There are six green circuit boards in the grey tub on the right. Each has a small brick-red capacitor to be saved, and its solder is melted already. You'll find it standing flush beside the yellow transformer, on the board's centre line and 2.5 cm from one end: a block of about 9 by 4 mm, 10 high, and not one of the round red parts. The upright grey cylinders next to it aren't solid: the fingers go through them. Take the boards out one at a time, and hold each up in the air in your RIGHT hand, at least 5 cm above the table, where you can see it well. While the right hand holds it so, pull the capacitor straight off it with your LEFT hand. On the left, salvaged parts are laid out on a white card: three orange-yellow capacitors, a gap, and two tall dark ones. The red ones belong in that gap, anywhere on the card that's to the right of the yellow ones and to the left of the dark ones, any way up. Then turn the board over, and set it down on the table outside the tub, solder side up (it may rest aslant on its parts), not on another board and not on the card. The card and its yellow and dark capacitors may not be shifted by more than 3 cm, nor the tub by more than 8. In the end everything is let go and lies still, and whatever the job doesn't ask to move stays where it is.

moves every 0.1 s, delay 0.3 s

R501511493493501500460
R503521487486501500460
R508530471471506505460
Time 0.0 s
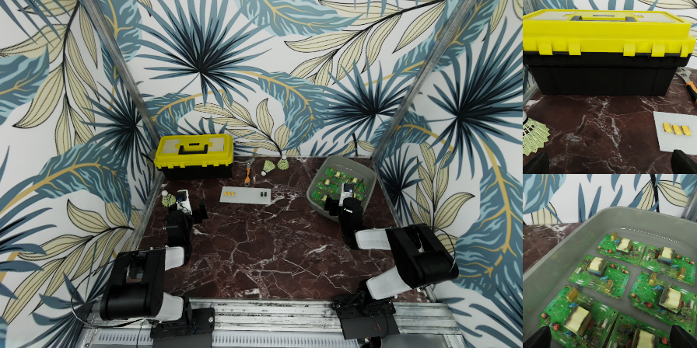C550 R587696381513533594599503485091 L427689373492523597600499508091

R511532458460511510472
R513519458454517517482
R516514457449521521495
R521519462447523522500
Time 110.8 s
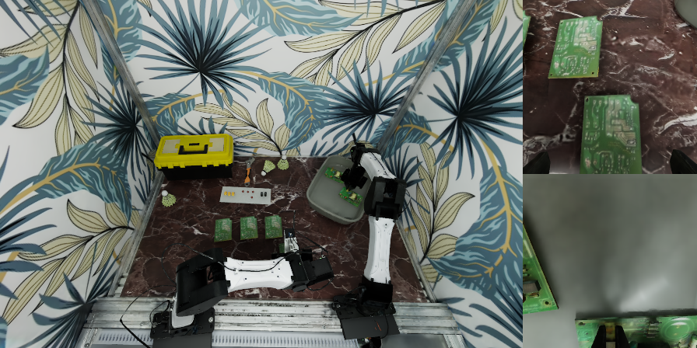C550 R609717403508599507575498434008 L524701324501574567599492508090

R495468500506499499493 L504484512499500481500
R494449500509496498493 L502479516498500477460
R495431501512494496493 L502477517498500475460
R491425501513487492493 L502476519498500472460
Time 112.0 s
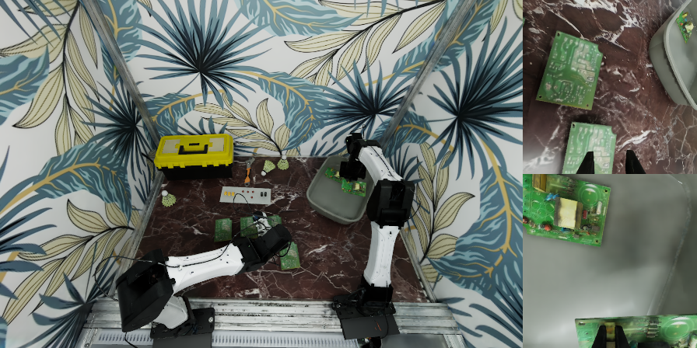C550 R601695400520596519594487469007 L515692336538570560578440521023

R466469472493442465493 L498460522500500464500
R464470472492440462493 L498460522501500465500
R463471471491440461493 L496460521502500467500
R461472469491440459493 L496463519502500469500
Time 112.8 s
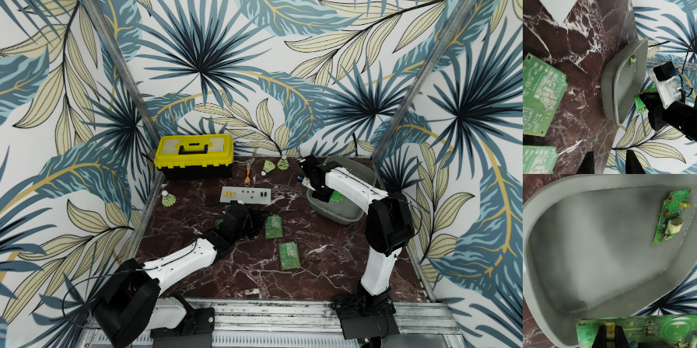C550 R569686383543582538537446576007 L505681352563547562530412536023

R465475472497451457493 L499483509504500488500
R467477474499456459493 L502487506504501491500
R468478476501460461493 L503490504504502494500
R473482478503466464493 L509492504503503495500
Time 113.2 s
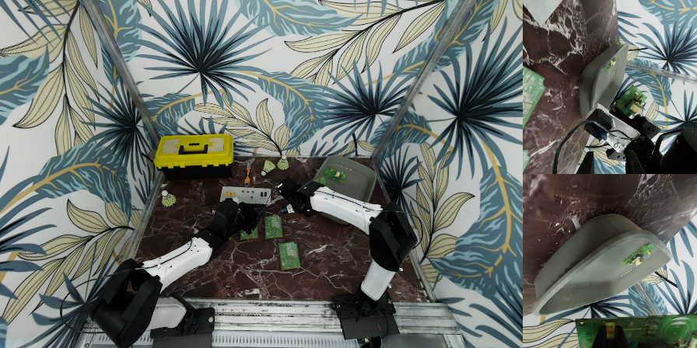C550 R550684372544570557465455582007 L502676356568537564514408538023

R476485479504470467493 L514493503503504496500
R482487483505477473493 L522494504503506497500
R486488485506481477493 L528491505504507497500
R493490490506488484493 L535485505505508496500
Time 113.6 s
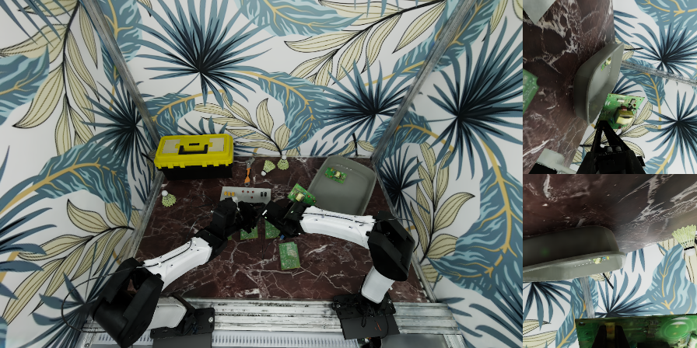C550 R536684362538558572421480558007 L502676357569535564511408539023

R498492492505492489493 L536484505505508496500
R501491497505496493493 L532484505505508496500
R503491498505498495493 L529485506505507496500
R504491499505499496493 L522486505505505496500
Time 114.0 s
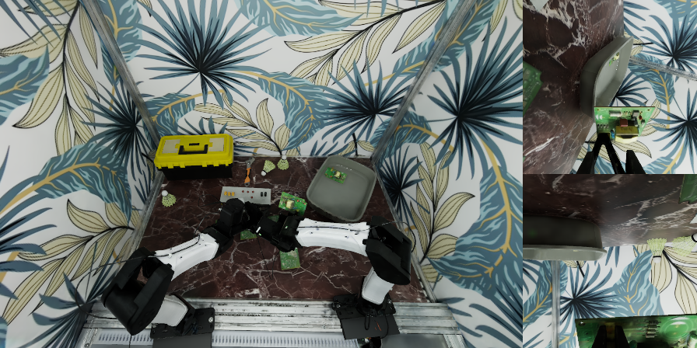C550 R529685357533551579409497541007 L509680357571538559514410541023

R504492498505499497493 L517486503505504496500
R504492498505499497493 L512486503505503496500
R504492498504500497493 L510485504506503496500
R504492499504500498493 L509484504506503495500
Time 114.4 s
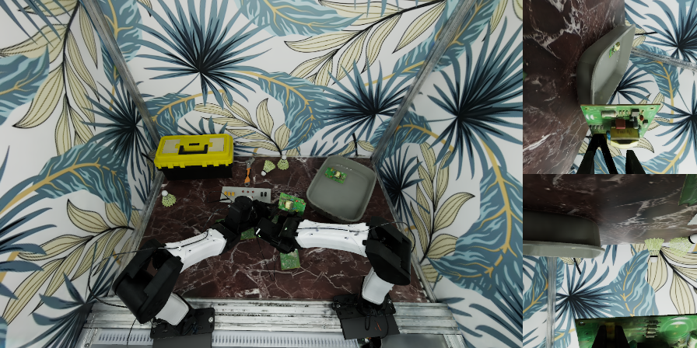C550 R529685356533550580408499539007 L515680357574538556516410541023

R503493499503500499493 L509484504506503495500
R503494499 L509484504506502495500
R502496499 L508486504505502496500
R501497500 L505489502504501497500
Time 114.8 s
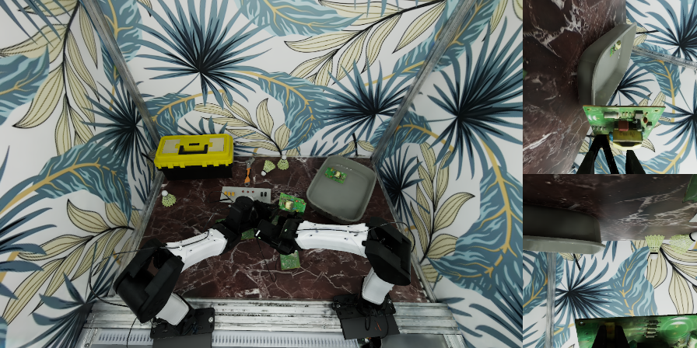C550 R529684356534548581407500538007 L516680357574538555516410541023

R501499500 L503493501
L501498500
hold
hold
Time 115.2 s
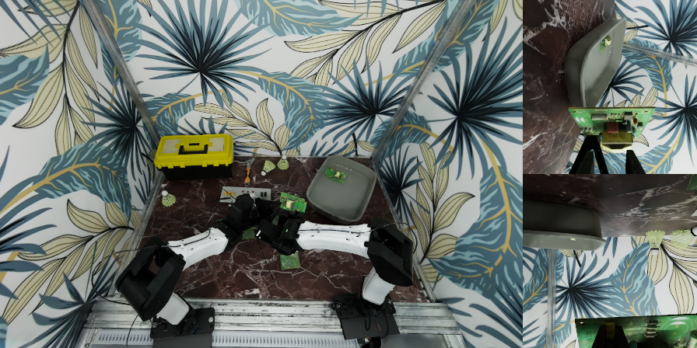C550 R529683356534546582407500538007 L518676358576533556513408536023

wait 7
L503504503499501501500
L505506506
L509508510499501502500
L511508513
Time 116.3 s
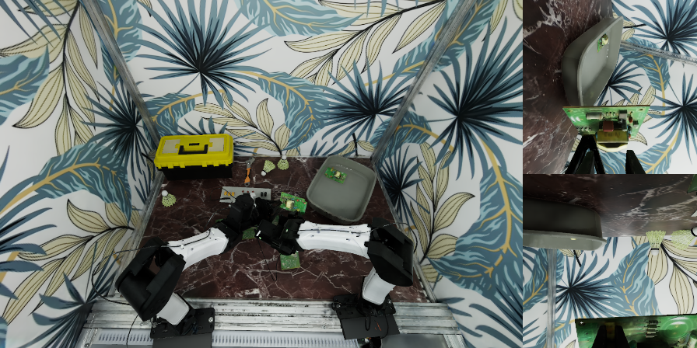C550 R530683356534546582407500538007 L518676358577532556513407536023

L511505511
L508503508
L504500504
L502497503
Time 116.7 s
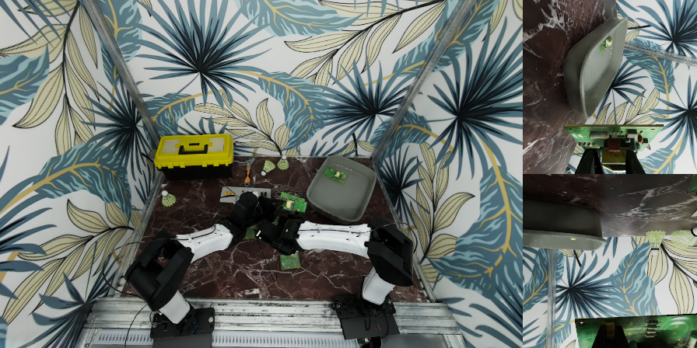C550 R530683356534546582407500538007 L521679362576534555514408537023

L501497502
L501497502
L501497502
L501497502
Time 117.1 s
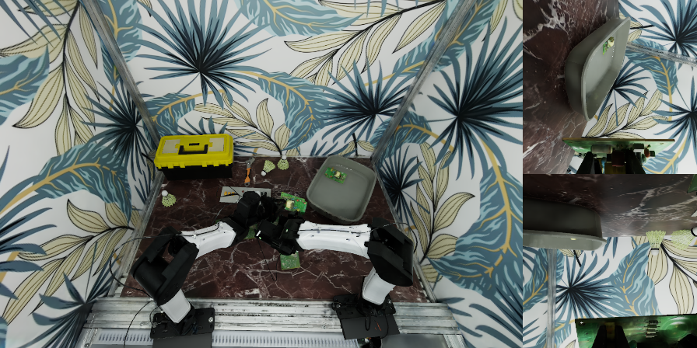C550 R530683356534546582407500538007 L522680363576535554515408538023

L500498501
hold
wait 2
L500499500500500500478
L500498500500500500478
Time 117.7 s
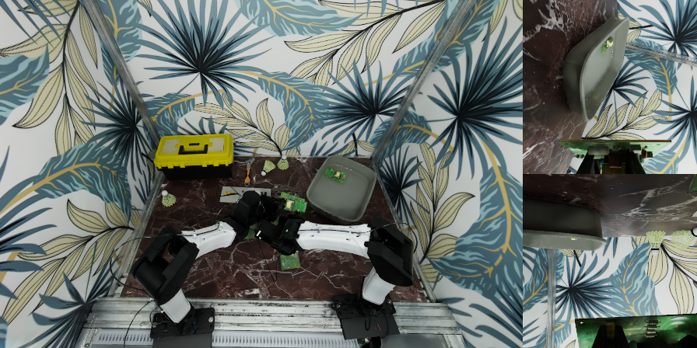C550 R530683356534546582407500538007 L523680363576534555515408537023

L498498498500500500492
L496497495500500500494
L491495490500500500494
L487493485500500500494
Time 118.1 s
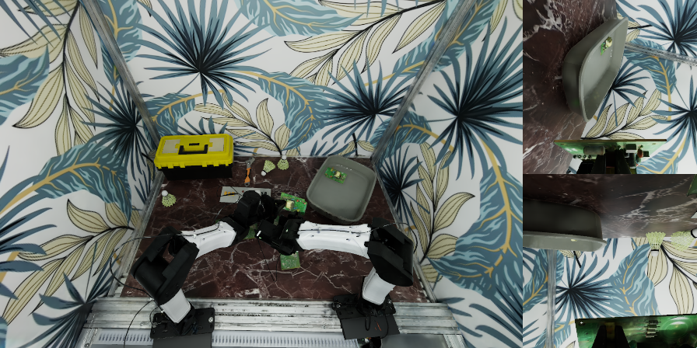C550 R530683356534546582407500538007 L523679363576534555515408536006

L483491480501500499494
L481491479
L483495482
L487497485
L490501489
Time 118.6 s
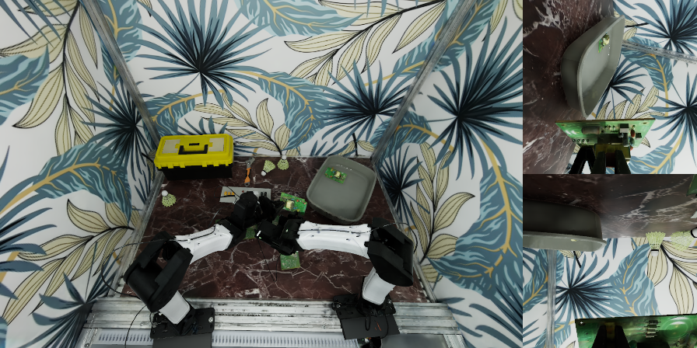C550 R530683356534546582407500538007 L520677360577532555514407535006

L492505492
L493507493
L494507493
L494507493
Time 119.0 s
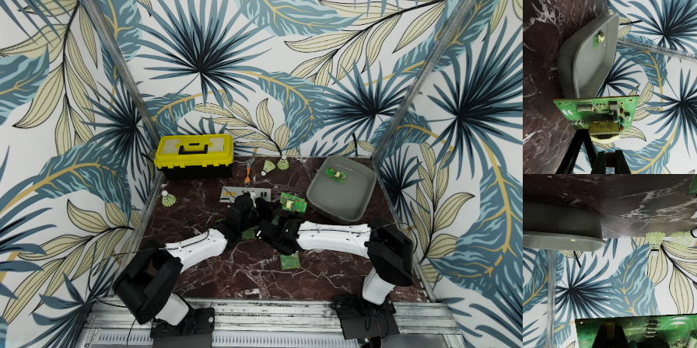C550 R530683356534546582407500538007 L518674357578530556513406533007

L494507493
L495505495
L497503497
L498501499
hold
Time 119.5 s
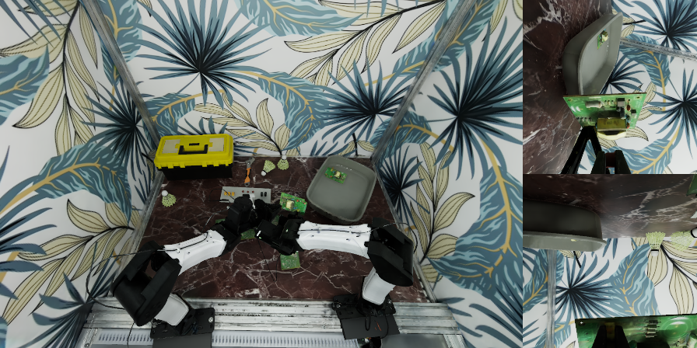C550 R530683356534546582407500538007 L517675356577532555514407534007

hold
hold
hold
hold
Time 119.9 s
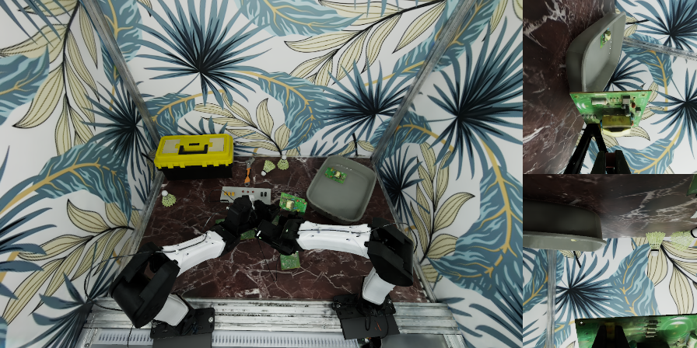C550 R530683356534546582407500538007 L517675355577533554514408535007

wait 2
R502498500 L493513500499503507494
R503497501500499499493 L485527499498506514494
R507494501 L469538511496506523494
R511492501 L457543521496505530494
R514491501 L451544536496503535494
R514492501499499499493 L450549544496503539494
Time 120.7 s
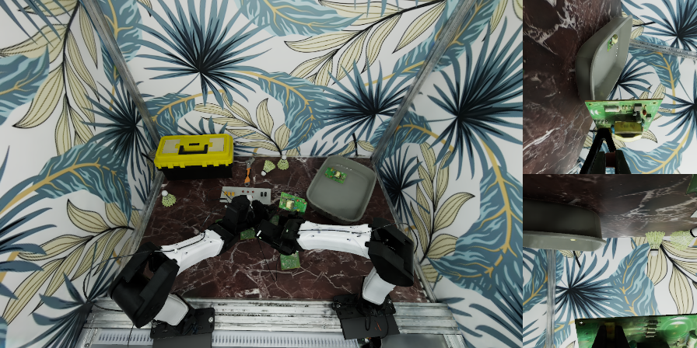C550 R530682356533546582407500537007 L513680356576539553522409536007

R510496500496499502493 L453557546493503542494
R507500499494499506493 L453560546492503545494
R498505500490498512493 L457557545493503544494
R491509500488497517493 L458554544493502542494
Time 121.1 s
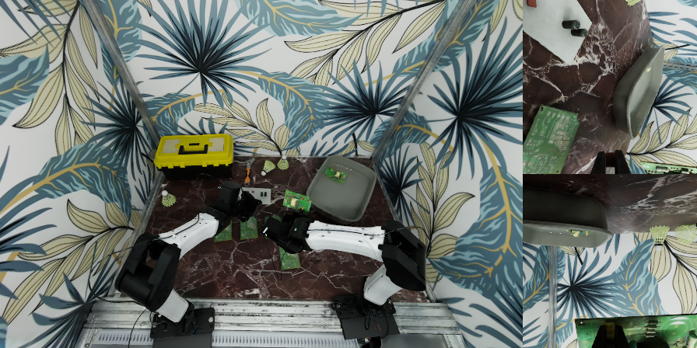C550 R534679356533546583407499537007 L497689370560560553547420537007

R482511501485496523493 L464550541494502536494
R476510501484495529493 L468547539495501532494
R468505503484493536493 L477541528496500523494
R462499505485491541493 L484535521497500516494
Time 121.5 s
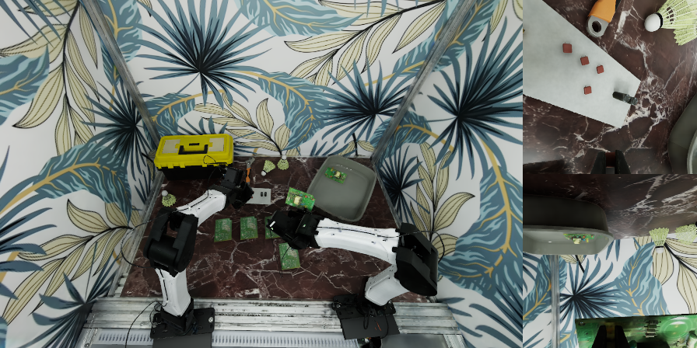C550 R535678357528554579408492538007 L486703387534580550574445538007

R456493508487488547493 L489528509497499511494
R452489509489485550493 L492521504497499508494
R451485508493481552493 L494516501497499506494
R449480507497477554493 L495513501497499504494
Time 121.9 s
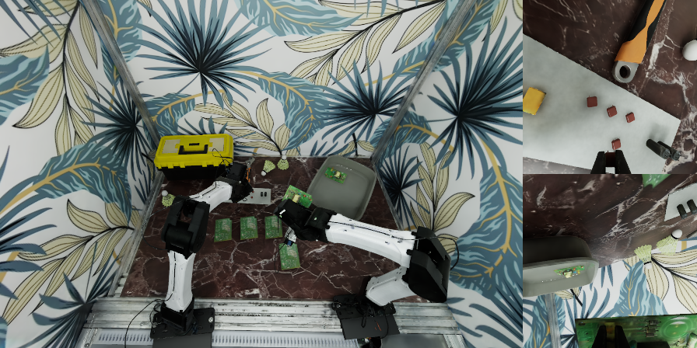C550 R532678359507569572413469539007 L481713397519586548584461538007

R449472507504472554493 L496513501497499504514
R450463507510469555493 L496513502498499504512
R453458504516465552493 L496513499496499504509
R456453501522462549493 L495513495495498504500
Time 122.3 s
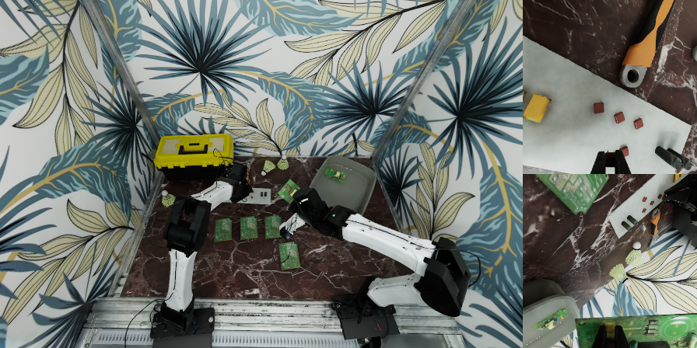C550 R527676362469569566432436536007 L480714397517586548585463538007

R461456497525460543493 L498502481488496499500
R465463493526459537493 L502491468482494494500
R470474490525460529493 L514464460476489484540
R474479488524461524493 L524438457474485475540
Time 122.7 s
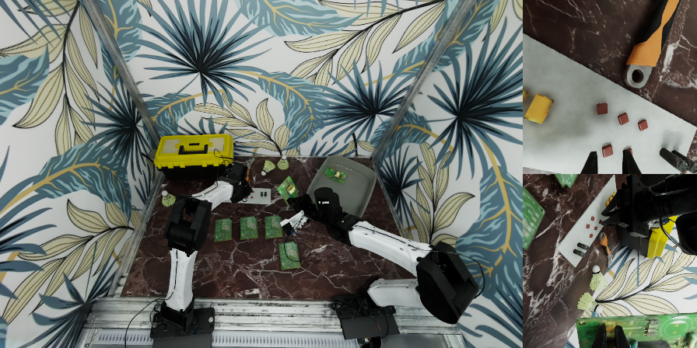C550 R523674365432543559460410519007 L479716396515588546585465539018

R478481488523464520493 L535414463474481465540
R481483489521466516493 L543405465473478459534
R483481492520471513493 L546413467470478456524
R485480495518475511493 L546424467466478456508
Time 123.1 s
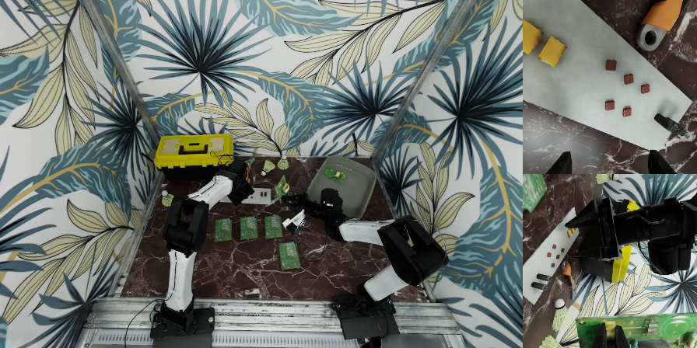C550 R518676368410517541480402498007 L483707388524592529576463553062

R489484494514481508493 L543434467466481458500
R492490494510485505493 L540436470468482460500
R495492493507489504493 L532445471474486468500
R496494493505491503493 L527453473480490474500
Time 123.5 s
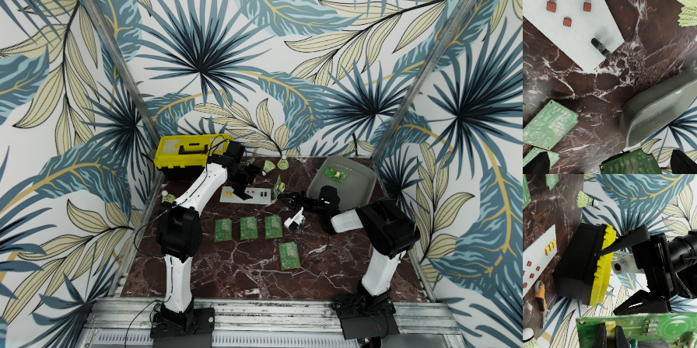C550 R515676369403505525491402484007 L495683383552583520549451572090

R497496493504492502493 L518470479486495483500
R497496493503493502493 L513483485491498489500
R497497494503494502493 L510490489494499493500
R497497494503494502493 L507493491496500496500
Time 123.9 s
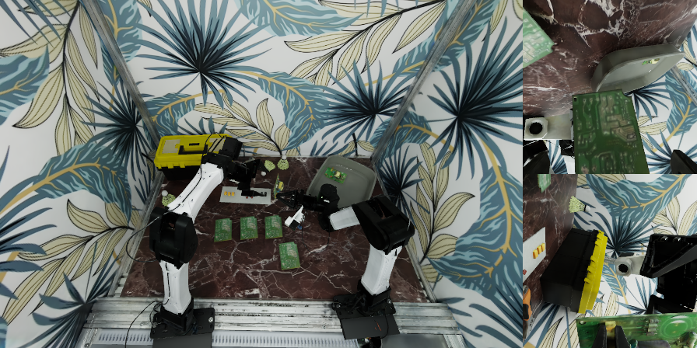C550 R514675369402501518495403478007 L504668376573567512521460589090

R498498495502495502493 L506491492498500496500
R499498496501496501493 L506489492499501496500
R499498497 L506489492499501497500
L505491493499501497500
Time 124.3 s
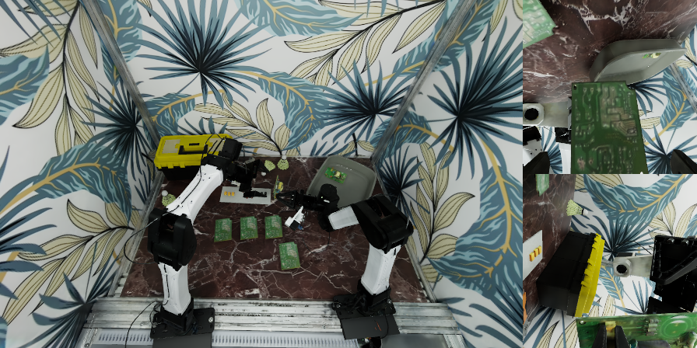C550 R514674368401500515497403476007 L506666374577563510516465592090

L503495496
L501499498
hold
L500502500
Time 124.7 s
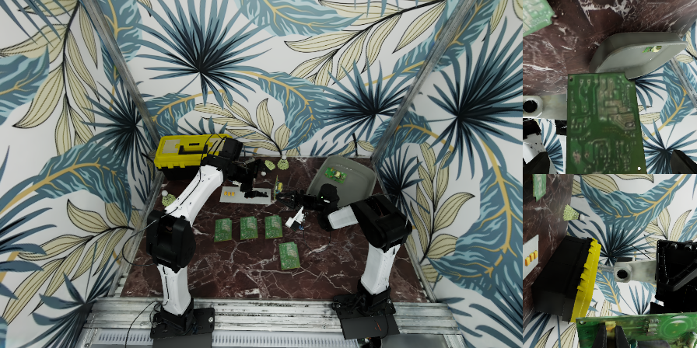C550 R514674367401499511499403475007 L507663373579561510516465592090

hold
hold
L505503500499501500500
L509506500498502500500
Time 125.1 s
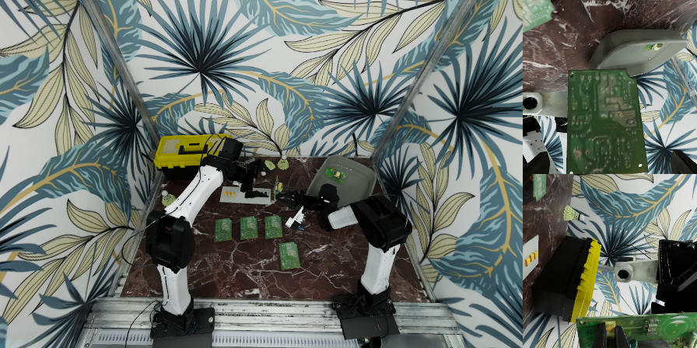C550 R514674367401499511499403475007 L507663372579560509515466593090

L518511499497503500500
L524517500495505500500
L524519503495504501500
L521521506495504501500
L511517506496502501500
L505512506
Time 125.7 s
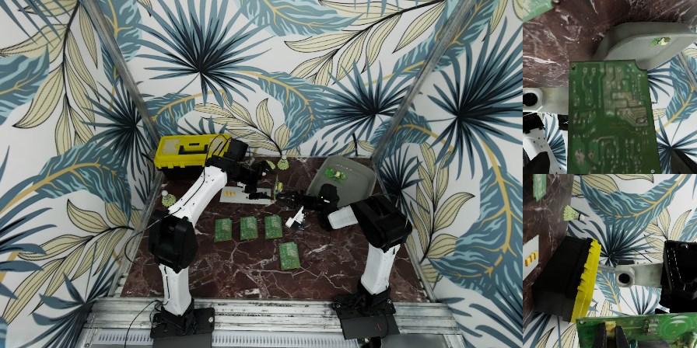C550 R514674367401499511499403475007 L513664370580560505519467592090

L502510504
L502509504
L502510504
L501509504
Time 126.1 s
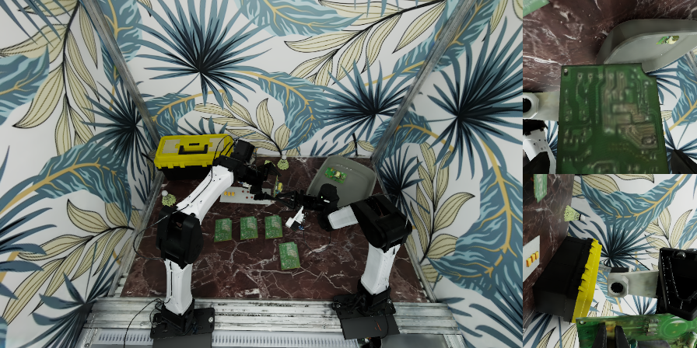C550 R514674367401499511498403476007 L516666370580560502521469593090

L500507502
L500503500
hold
hold
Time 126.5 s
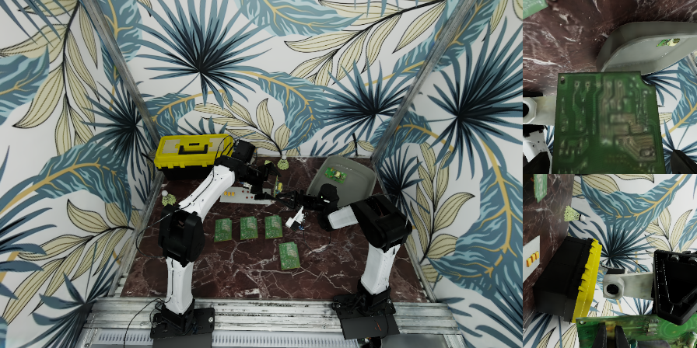C550 R514674367401499511498403476007 L517668371580560501521470593090

hold
L500500500500500500460
L500500500500500500460
L500500500500500500460
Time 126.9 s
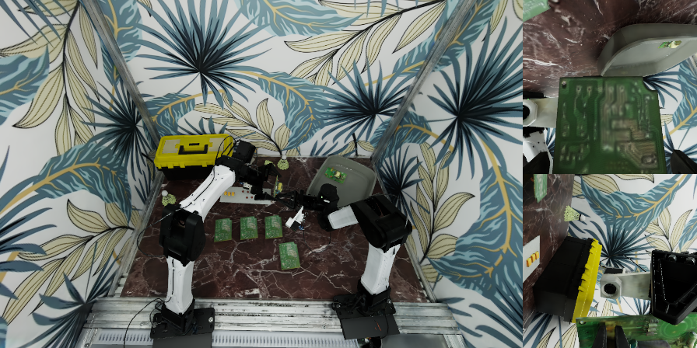C550 R514674367401499511498403476007 L517669371580561501521471593090

L500500500500500500460
L500499500500500500460
R502499499501499500517
R502498497501498500517 L500500499
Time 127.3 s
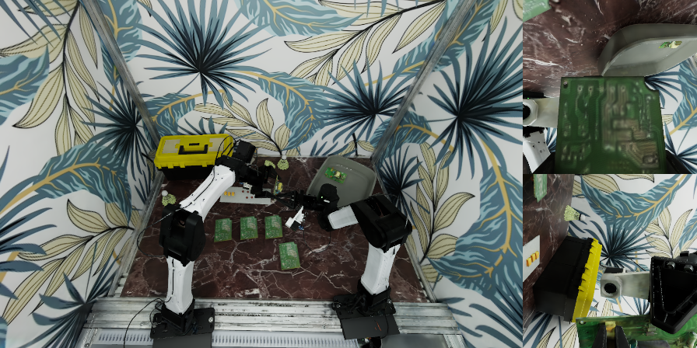C550 R514674367401499511498403476007 L517669371580561501522471593072

R509499495500498501514 L495503500503501502490
R516499494 L490506500505502504490
R526504496493501500500 L480514498513505512490
R532508498486503500500 L472523496521508520490
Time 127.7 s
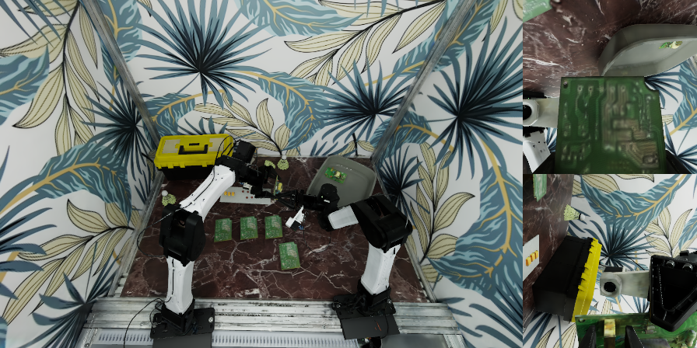C550 R514673367401499512498403475023 L517669371579561500522471593072

R534512507476508501500 L467530487530511530490
R534517514468513503500 L465529480538513538490
R532522522459517505500 L468523469545517544490
R532526527452521506500 L475518464550520547490
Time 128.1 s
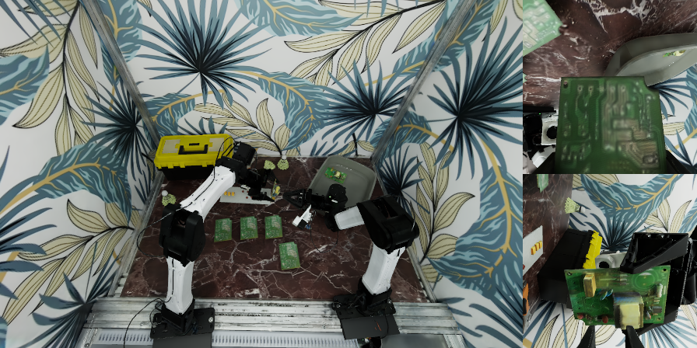C550 R523673369401498517498402479023 L513676370573569502530466589072

R536528534445526509500 L478520460552521549490
R540531537441531511500 L477522461552520549490
R545534541437536515500 L480524463551518545490
R548535543435539517500 L485522466549517541490
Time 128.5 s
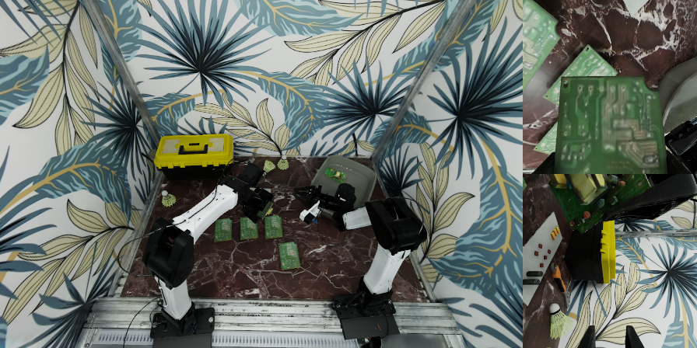C550 R533676377406502533502401512023 L505688354542589517563458566072

R551535544435543520500 L489525471543515533490
R554536543435547522500 L492527474538514527490
R556537540437551524500 L492526485528510518490
R557538537438554525500 L494526493520507512490
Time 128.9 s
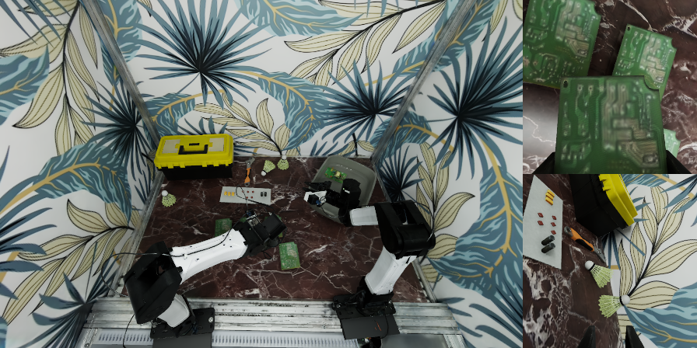C550 R548682392421516560527422557023 L502702332512589545593475526072

R558539534442557525500 L493521503514502508490
R557543532444559524500 L491516508511500505490
R556549527447559522500 L491507509510499504490
R554550523451560520500 L491502508509499504490
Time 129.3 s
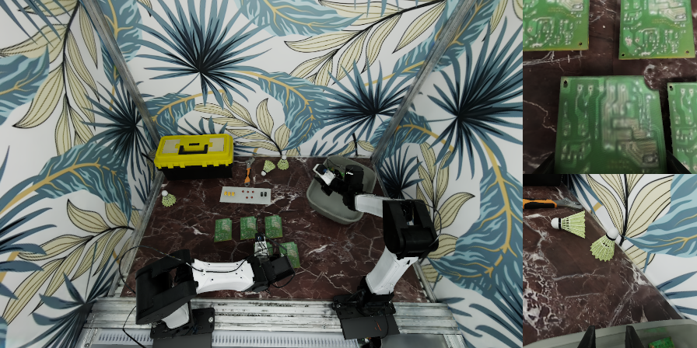C550 R565685409449537577571467563023 L501714321504580559599490507072

R551546518457558516500 L492499507508499504519
R547542516462557513500 L491498507507499504519
R542540514469552509500 L489498506507499504517
R539540513473548507500 L488499505506499505500
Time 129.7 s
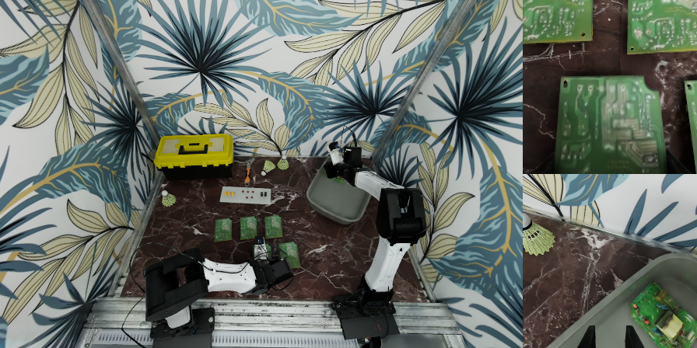C550 R582690422481562576598505520023 L500718322503579561599491507073

R532542511479539505500 L482494501505499508500
R527543511483533503500 L476489498503499511500
R519541509489523502500 L478474497504499510500
R513537512494516501500 L484458498505499506500
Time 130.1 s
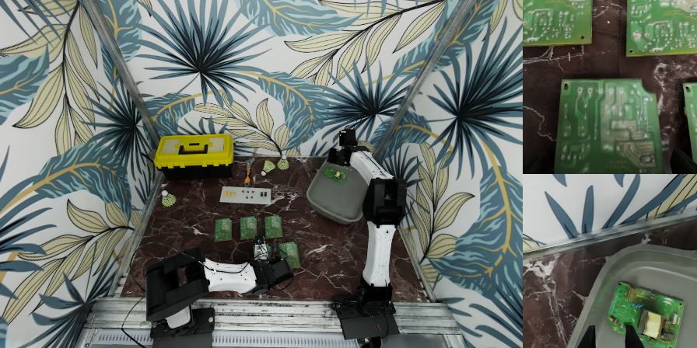C550 R592693433507576564594516471023 L500718322502578562599491507090

R508537501493509500500 L496450501507499500500
R506535496493506499500 L502452504508499497500
R505533491492504499500 L497470504507498500500
R504530491493503499500 L491484504506498503500
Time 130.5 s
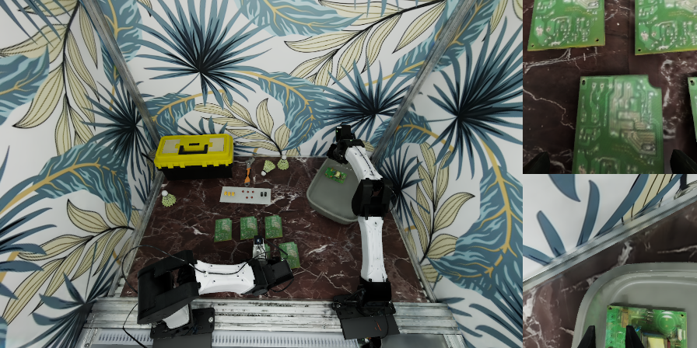C550 R596698440518579558586517451023 L498712320500579561600496506090

R503530492493502499500 L488491504506498504500
R503529492493502499500 L489492505506498503500
R503525494495502499500 L491491505506498502500
R503525494495502499500 L492491505506499502500
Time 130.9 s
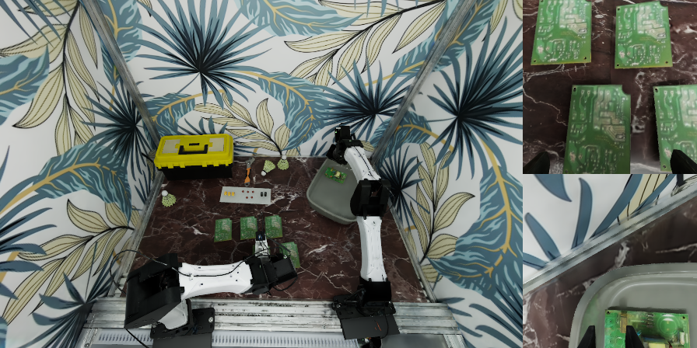C550 R597701439519580556584516448023 L500705320503578562600492506090

R503524494495501499500 L493492505506499502500
R502517497497501499500 L494495503504499502500
R502513499 L495499502502499502500
R501511499 L496501500
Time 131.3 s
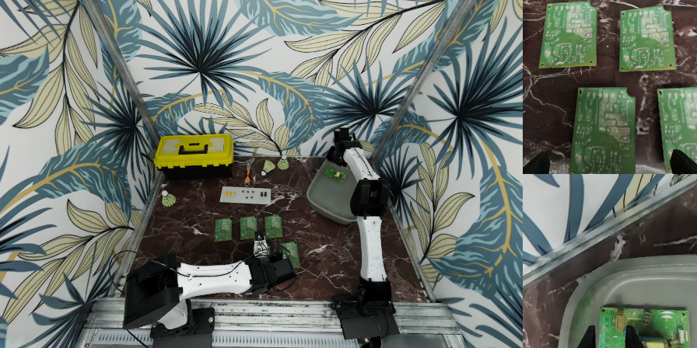C550 R597703438520582554584514448023 L499703321501577564600493506090

R501508499 L498502500
R500503500 L499502499
L499502499
R500498501
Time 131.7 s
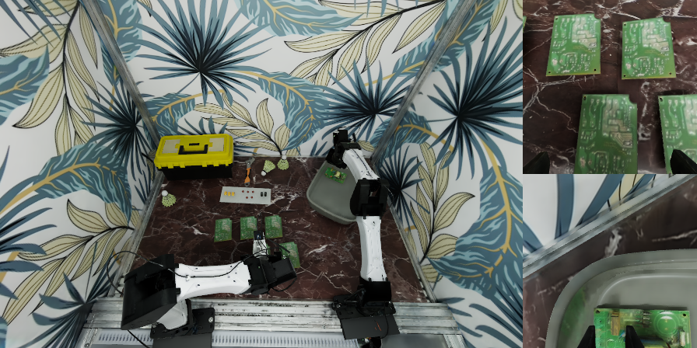C550 R597707437521583552584513447023 L498702322500575566600494507090

R500498501
R500498501
hold
hold
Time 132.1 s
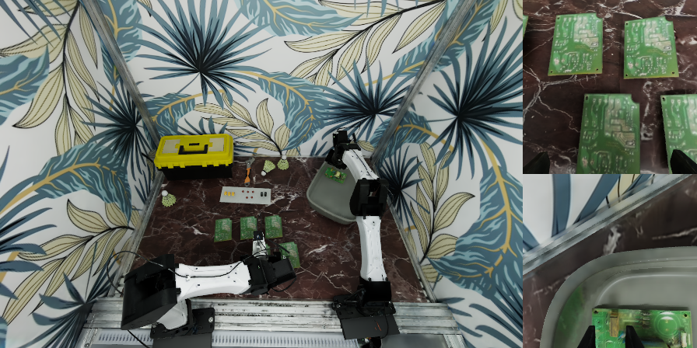C550 R597707437521583552584512447023 L498702322499575566600494507090

R501499500500500500495
R501500500499500500495
R501506499
R501513499497500500500
R500520498496500500500
R499526498495499500500
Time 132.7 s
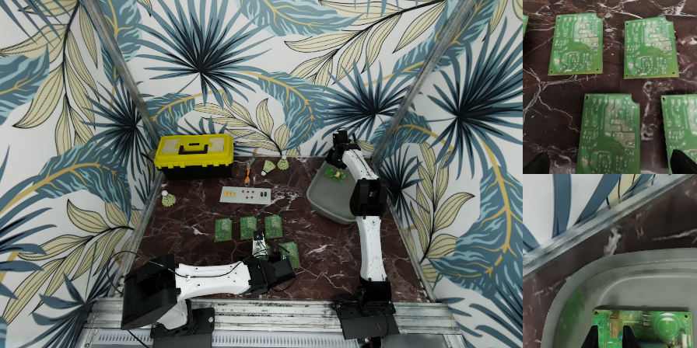C550 R597708438521583552584513447019 L498702322499575566600494507090

R499522497496499500500
R499513499
R499503501
hold
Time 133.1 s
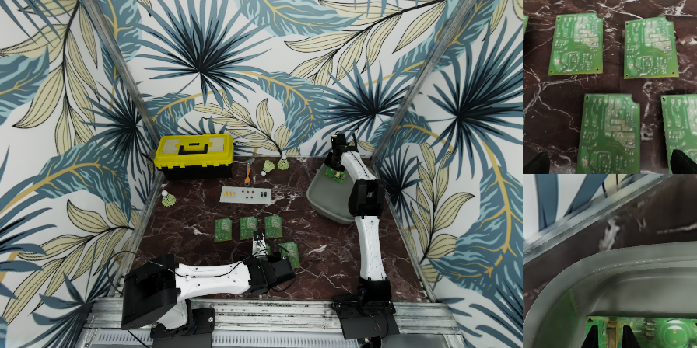C550 R598714437521585549584511446019 L498702322499575566600494507090

hold
R499502499
hold
R499502499
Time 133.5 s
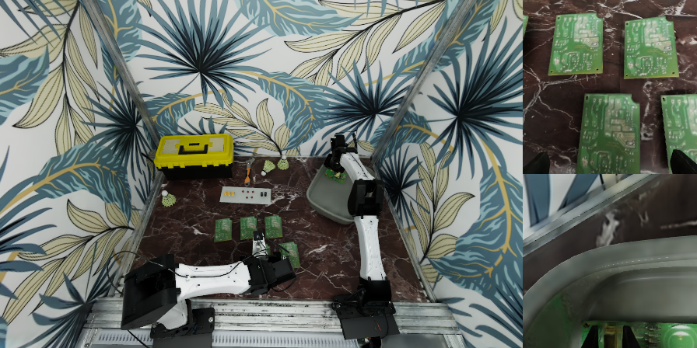C550 R598716437521585549584510446019 L498702322499575566600494507090

hold
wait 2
R499499500499500500481 L503500501500502499500
R499499500499500500481 L505500501499503498500
R499497500500500500492 L508497504498504494500
